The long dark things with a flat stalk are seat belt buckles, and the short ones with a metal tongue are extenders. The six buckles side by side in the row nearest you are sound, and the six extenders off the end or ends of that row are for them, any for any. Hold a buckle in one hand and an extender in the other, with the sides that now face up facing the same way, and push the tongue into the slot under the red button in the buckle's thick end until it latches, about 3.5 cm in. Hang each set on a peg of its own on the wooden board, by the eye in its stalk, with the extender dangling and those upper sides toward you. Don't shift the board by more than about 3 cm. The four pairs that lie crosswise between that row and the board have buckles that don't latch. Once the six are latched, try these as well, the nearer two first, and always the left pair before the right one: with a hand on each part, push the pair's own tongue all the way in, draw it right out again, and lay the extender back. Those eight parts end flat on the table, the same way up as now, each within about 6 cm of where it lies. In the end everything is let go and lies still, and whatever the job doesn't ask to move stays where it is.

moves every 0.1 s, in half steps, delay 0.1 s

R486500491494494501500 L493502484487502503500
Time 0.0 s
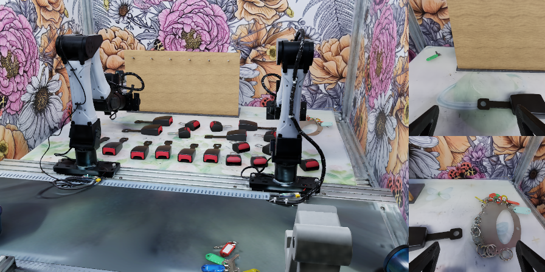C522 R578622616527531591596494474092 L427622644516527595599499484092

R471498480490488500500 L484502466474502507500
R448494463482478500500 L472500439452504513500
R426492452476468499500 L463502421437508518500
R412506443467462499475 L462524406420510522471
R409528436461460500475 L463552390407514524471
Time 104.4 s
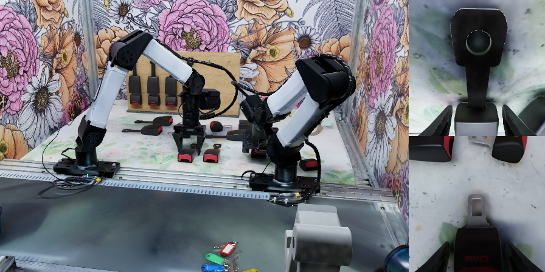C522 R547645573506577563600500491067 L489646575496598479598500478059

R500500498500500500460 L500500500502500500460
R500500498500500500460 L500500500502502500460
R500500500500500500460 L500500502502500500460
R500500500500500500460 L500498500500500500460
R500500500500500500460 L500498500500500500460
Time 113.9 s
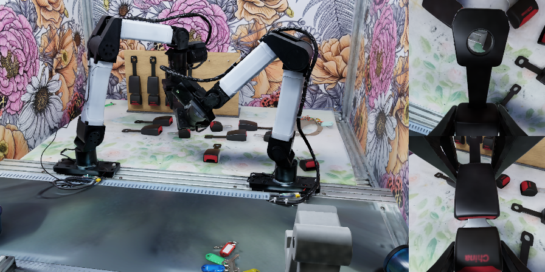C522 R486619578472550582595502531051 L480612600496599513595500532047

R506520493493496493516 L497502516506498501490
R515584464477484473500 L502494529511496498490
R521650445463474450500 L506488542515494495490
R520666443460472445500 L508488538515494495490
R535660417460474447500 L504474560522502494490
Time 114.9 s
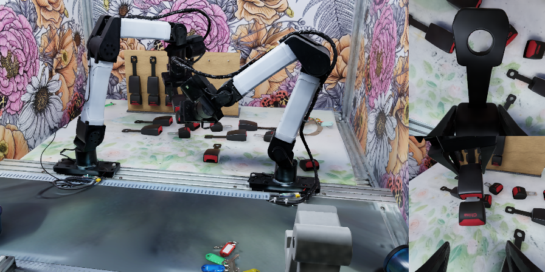C522 R494609572470541586595511527067 L479608611497596527598497521047

R698612461454490456500 L543438648571548504490
R692622460450484453500 L550432653575548503490
R680626449447476452500 L558426657576546499490
R666632438442468453500 L563426660576544499490
R647636430436460456500 L567440640564534499490
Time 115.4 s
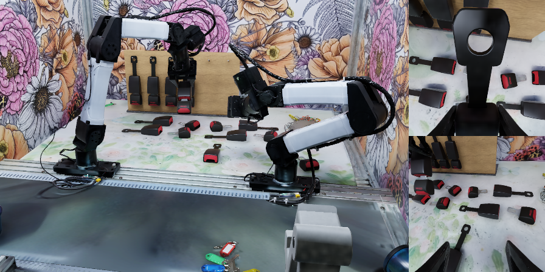C522 R535608576486542589599511510067 L485602633508582557599497490047

R620644425430448465500 L571452623551526498490
R588640412428436483500 L575456603540518494490
R576624409434432501500 L578446596537512489490
R575606391446436515500 L565442581531506486490
R561578384466438528500 L553448570528502485490
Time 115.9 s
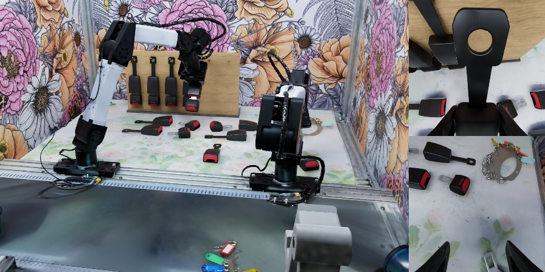C522 R575622570512570571599485498067 L496605649515573567596504474047

R525552397487436532500 L537454557525498487490
R506540409501444535500 L529460549523498486490
R467522442513450537500 L522454541521496486490
R426502485521454535500 L517446536522496484490
R395484525530458533500 L515440536524496484490
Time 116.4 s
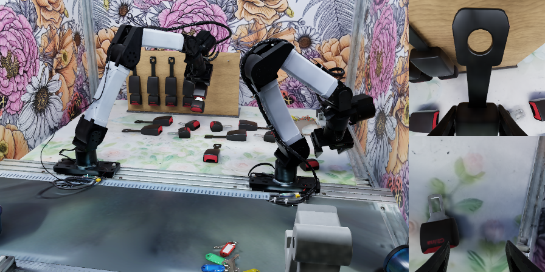C522 R598635550505586552598487512067 L501607654516572568596505472047

R394480529529474539500 L514440533522496484490
R394484527525484546500 L514440533522496484490
R397484526525488548500 L514440533522496484490
R397484526524490550500 L512444531521496486490
R401486525523492548500 L509454524517496487490
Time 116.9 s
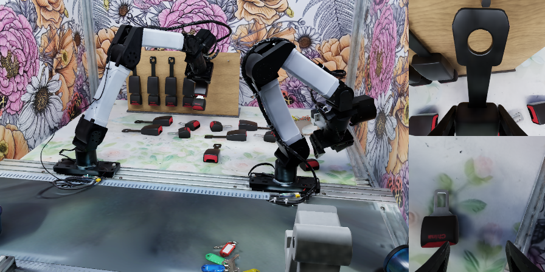C522 R596634551502584554596482524067 L502605656517569570596504473047

R410486522521496545500 L507466516512498490490
R419488518518498542500 L506474509507500493490
R428490514515498538500 L505482503505500495490
R439494510510500533500 L502486500
R450496506507500526500 L500492498
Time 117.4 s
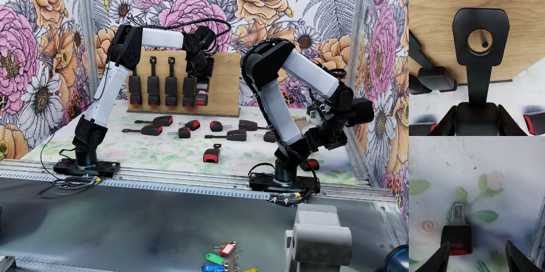C522 R591633553494581559596489525067 L503601658519564574597502474047

R463496503504500519500 L499494496
R476496499503502515500 L499496496
R486498499500502510500 L499496496
R494500499 L499496496
L499496496
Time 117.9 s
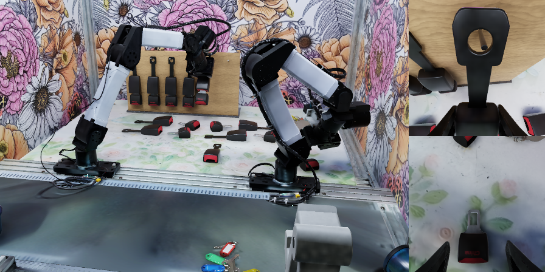C522 R585632554484577562597499526067 L503601659519564575597501474047

L499496496
R502502498 L499496496
R502502498 L499498496
R502502498
R502502498
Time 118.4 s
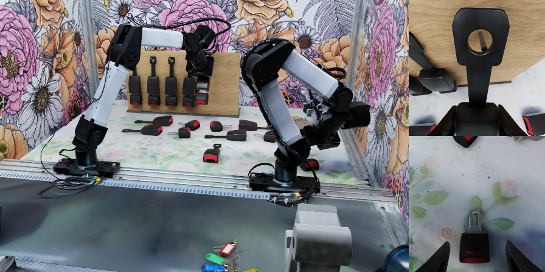C522 R585632554484577562597500525067 L503600659519563575597501474047

R502502498 L500506498
R502502498 L500508498
R504500499 L500508498
R504500499 L500508498
R504500499 L504508503
R504500499 L507508506
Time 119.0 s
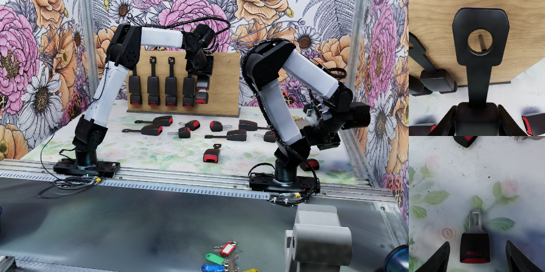C522 R585632554484577562597500525067 L503599659519563575597501474047

L507516506
R504500499 L509522506497500504490
L509528508
L511532508
L510538510495500505490
L512544511495500505490
L512546511494500507490
L512544511495500505490
L511538508495500505490
L511532508
L511530508
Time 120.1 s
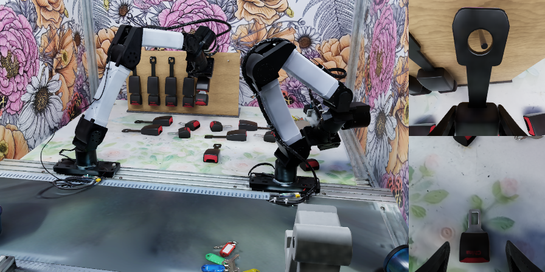C522 R585632554484577561597500525067 L503601659519564575597502474047

L511530508
L507530506
L502522500
L500508500
hold
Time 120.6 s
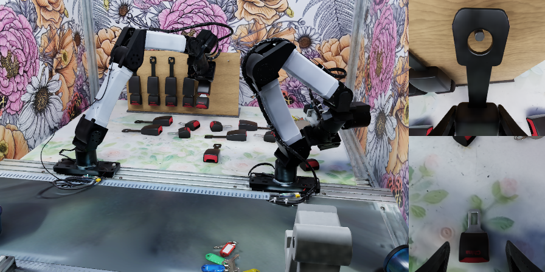C522 R585632554484577561597500525067 L504605660517566574597503474047

hold
hold
hold
L502500509
L505500517502498498490
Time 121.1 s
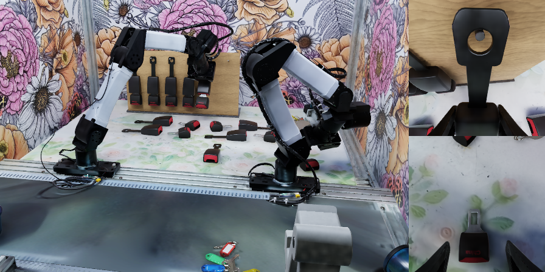C522 R585632554484577561597500525067 L504605660517566573597503474047

L507506528515500495490
L503514533528500492490
L504520550551500488490
L511512557567504483490
L510506551564504485490
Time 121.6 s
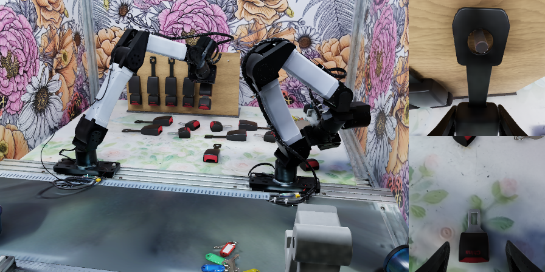C522 R585632554484577561597500525067 L506608666519552583597502476047

L509502547560504488490
L505500534540502492490
L501498523527502495490
L498496508515502499490
L497496504510502500490
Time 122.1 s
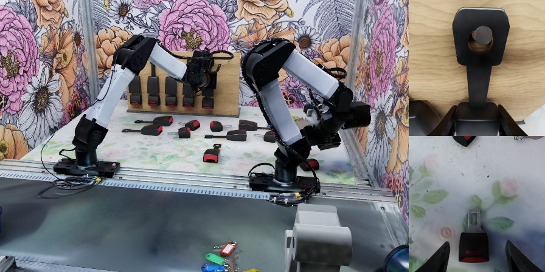C522 R585632554484577561597500525067 L507610673523528593597503476047

L498496502508502500514
L498498502507502497514
L498498502505502497513
L496508499
L496516497
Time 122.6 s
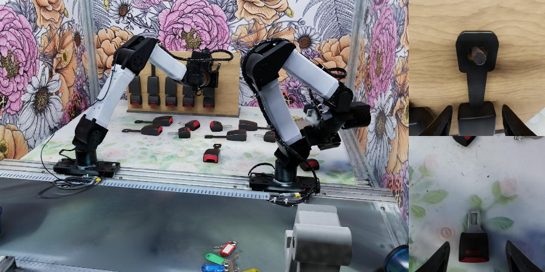C522 R585632554484577561597500525067 L508608673524522595597502475059

L496514499495500505500
L494512470489500506500
L489512443480500506500
L485514393465500509500
L484494358458498508500
